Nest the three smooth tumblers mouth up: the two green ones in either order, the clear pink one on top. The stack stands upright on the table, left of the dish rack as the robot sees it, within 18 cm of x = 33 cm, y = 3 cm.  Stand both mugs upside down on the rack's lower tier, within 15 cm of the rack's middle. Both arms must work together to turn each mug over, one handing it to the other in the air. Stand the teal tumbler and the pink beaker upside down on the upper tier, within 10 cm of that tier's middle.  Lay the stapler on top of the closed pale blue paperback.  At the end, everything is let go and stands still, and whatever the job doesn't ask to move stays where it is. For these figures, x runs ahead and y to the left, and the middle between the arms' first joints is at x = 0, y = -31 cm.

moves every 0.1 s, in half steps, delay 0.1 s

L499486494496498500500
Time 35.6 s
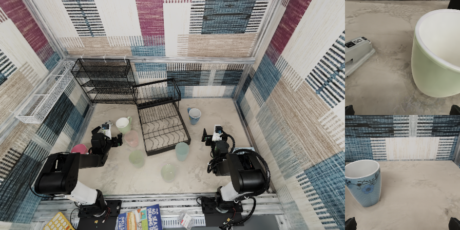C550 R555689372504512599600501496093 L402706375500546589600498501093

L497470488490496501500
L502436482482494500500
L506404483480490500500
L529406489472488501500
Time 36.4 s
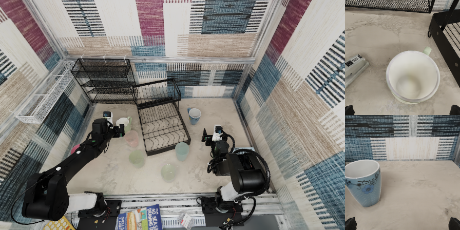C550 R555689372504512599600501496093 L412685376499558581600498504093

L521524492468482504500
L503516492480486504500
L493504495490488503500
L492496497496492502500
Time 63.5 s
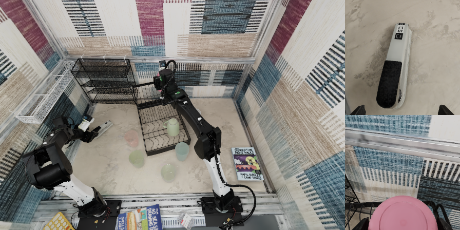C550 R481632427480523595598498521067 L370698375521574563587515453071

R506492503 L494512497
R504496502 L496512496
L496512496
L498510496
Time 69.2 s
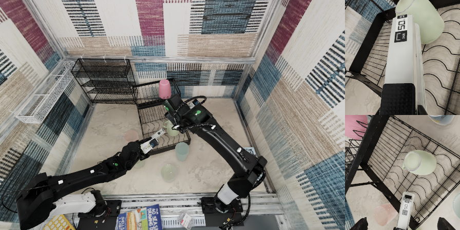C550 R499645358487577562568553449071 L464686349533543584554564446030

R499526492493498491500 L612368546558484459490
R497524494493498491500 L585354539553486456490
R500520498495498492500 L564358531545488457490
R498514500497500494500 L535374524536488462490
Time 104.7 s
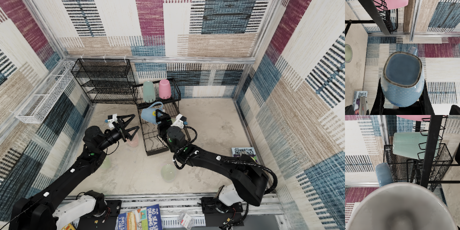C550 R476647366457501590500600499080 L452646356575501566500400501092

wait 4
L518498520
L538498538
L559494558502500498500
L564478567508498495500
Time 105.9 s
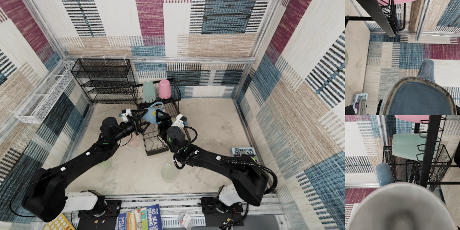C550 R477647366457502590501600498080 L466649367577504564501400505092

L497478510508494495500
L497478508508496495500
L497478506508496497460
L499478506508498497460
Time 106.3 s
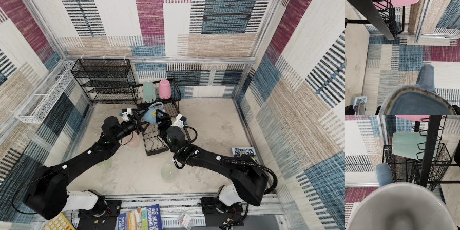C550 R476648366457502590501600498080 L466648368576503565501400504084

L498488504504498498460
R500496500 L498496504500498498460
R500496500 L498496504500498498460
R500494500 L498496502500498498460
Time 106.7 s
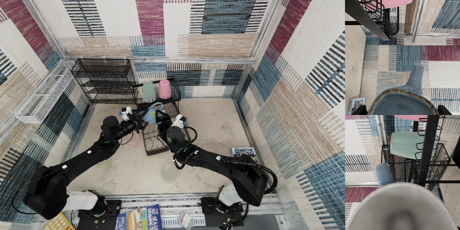C550 R476648366457503590502600498080 L466646368576501565500400502068

R500496500 L498496502
R500496500 L498496502
L498496502
L498498502
hold
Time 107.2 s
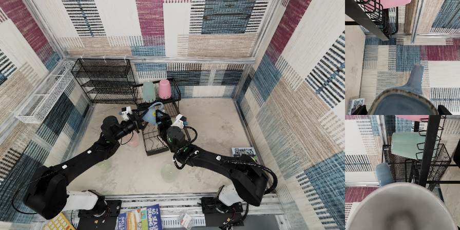C550 R476648366457502590502600498080 L466646368576501565500400501068

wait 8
R500498500500500502514
R500498500500500502514
R500498500500500502513
R498516500497500492500 L502500498504502504490
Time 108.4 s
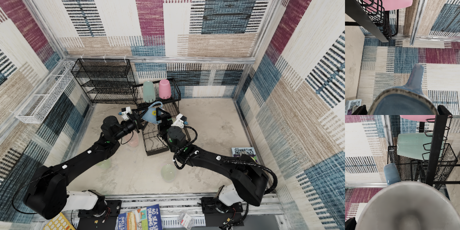C550 R477645366457498590497600500093 L465646369574501567497400504068

R498520500497500490500 L502502498507504507490
R498520500497500490500 L504504496507504507490
R509520475497500490500 L504504496507504507490
R521520451497500490500 L506504495505504506490
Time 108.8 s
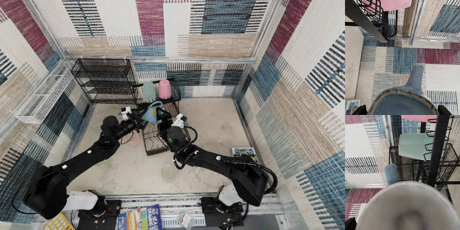C550 R477645366458498590496600501093 L465645369574500567497400503068

R537518421497500488500 L500508496508506517490
R552508408498500486500 L495506494515508526490
R574510421500500460500 L485510494526510549490
R592518439503502433500 L473512493534512569490
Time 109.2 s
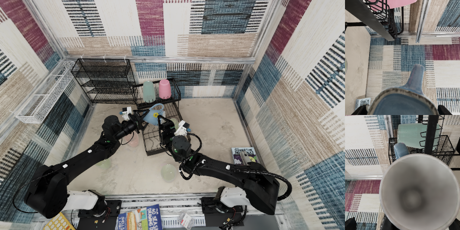C550 R480644353453497588496600501093 L466649369576507565508400501068

R611550463501500401500 L475510491544518584490
R618592477496498376500 L482502484550524589490
R626622492492496358500 L494506483553528593490
R626632492489490350500 L498518486553528597490
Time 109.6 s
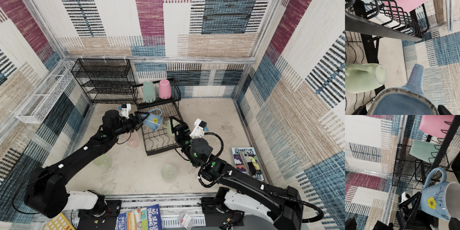C550 R498636347455500589523597512093 L462657370572529563547413485068

R628624490487486350500 L509538495553526599490
R631608485488482356500 L521556504552524601490
R631596481487478363500 L532584513547522599490
R629594480483476369500 L531598523547518597490
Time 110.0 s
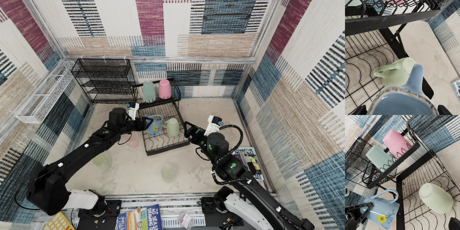C550 R521645349465524591575565512093 L464666369562548562578452460068

R608586476481474383500 L519594524543514578490
R589578472479474400500 L509584525541510560490
R561566469479474424500 L500564522532504533490
R545552471481478442500 L500550522526500513490
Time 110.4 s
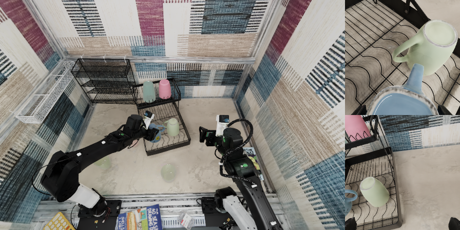C550 R540653349480540590597519513093 L468686369546563563584493446068

R523540473484482464500 L504528520520498500490
R509532477485488477500 L510510517519498492490
R502526478487492487500 L511500513515498490490
R504524479485496492500 L509504507509500491490
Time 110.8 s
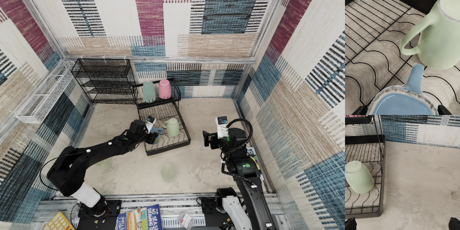C550 R544655348481544588598502520093 L467695371542561567584502446068

R506526481485498494500 L508504503505500493490
R506526481483500496500 L508504501503500494490
R506524483486500498500 L508504501503500494490
R505520487488502497500 L508504501503500494490
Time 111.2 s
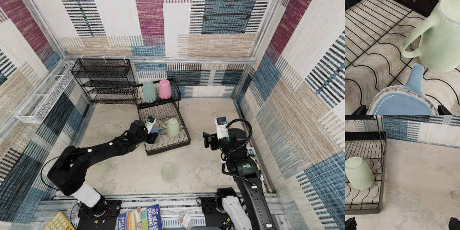C550 R544656347481546587598499522093 L467695372542560568584503446068

R503516490490502499500 L508504501503500494490
R501512494494502499500 L508504499501500494490
R502506498 L506504499
L504504496
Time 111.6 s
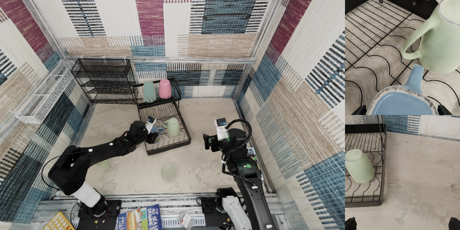C550 R544658346481550585598500522093 L467695372543557570584503446068

L504504496
L501504494
L501504494
L501504494
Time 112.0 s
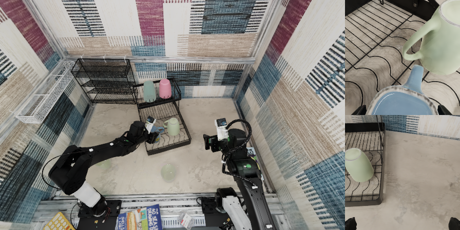C550 R545658346482550584598499521093 L467695373543557570584503446068

L501504494
L501504494
L501504494
L501504494498502500522
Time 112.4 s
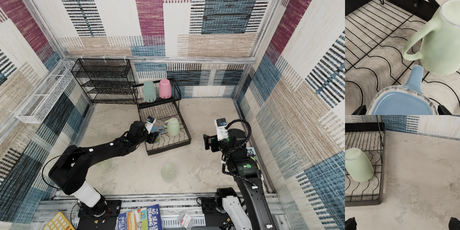C550 R545658346482550584598499521093 L467695373543557570585502447068

L501504494498502500522
L501504494498502500520
L494504501
L489502505
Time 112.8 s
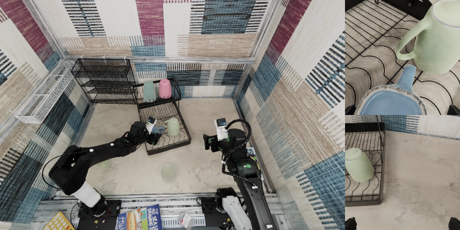C550 R545658346482550584598499521093 L469695371545557569583500445089

L489502505
L481482492
L475464477
L468440461
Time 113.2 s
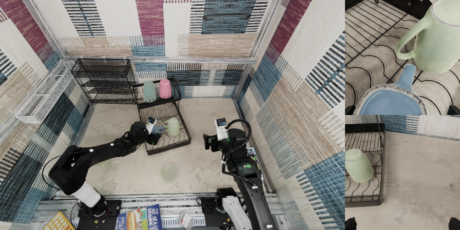C550 R545658346482550585598499521093 L469695371545557568583500445089

L465416454
L471420441499506506500
L475442424491514511500
L497472388482526520505
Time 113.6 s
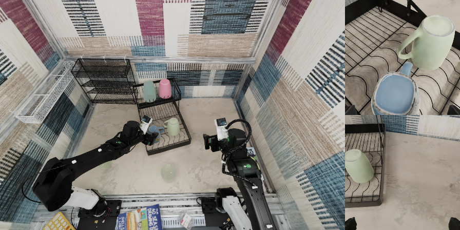C550 R545658346482550585598499521093 L464683364546556569583500445089

L522488353479536525505
L543500326477544527500
L544508320477544527500
L539520329479540529500
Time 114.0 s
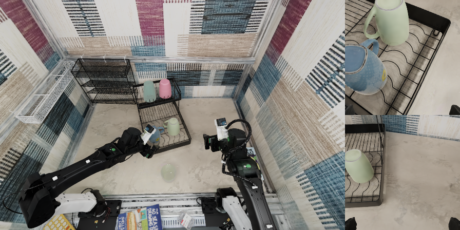C550 R545658346482550585598499521093 L470681341553566554570501429092

L534524339479534529500
L525518366483526524500
L520510391486520520500
L512500428491510513500
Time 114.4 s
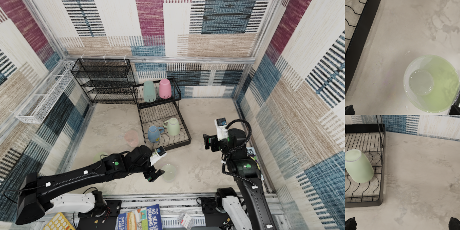C550 R545658346482550585598499521093 L478686314555578532550500413092

L507498451493506511500
L500496478497500508500
L496492496501496506500
L496488504502496504500
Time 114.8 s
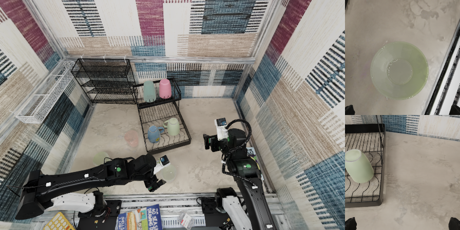C550 R545658346482550585598499521093 L480687305553581525545499410092

L497486506
L499486506
L499486506
L500488504
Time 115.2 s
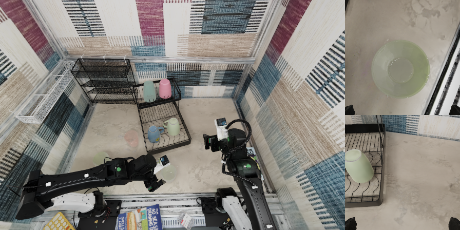C550 R545658346482550585598499521093 L479687305552582526545499411092

L498494502
hold
hold
hold
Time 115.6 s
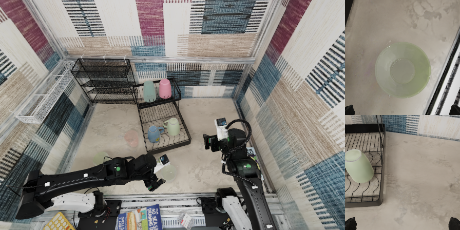C550 R545658346482550585598499521093 L479686305551582527546500411092

hold
hold
L513518505
L523538511
L538562518
